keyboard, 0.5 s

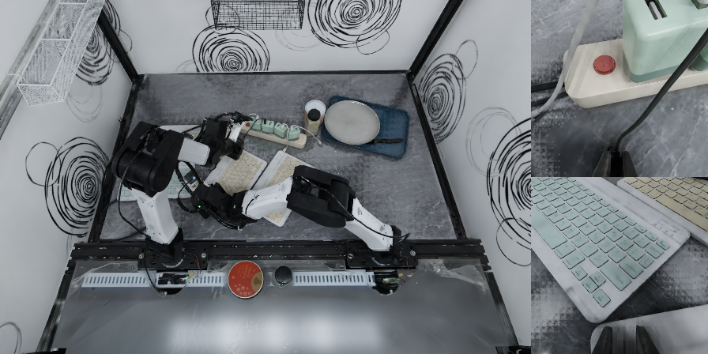R -223 835 366, -62 58 53, 66 1 75, 21. L -102 837 567, 38 69 62, 86 -1 -52, 8. Camera 854, -1 89 45, 100 1 0

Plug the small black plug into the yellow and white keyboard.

L> x8
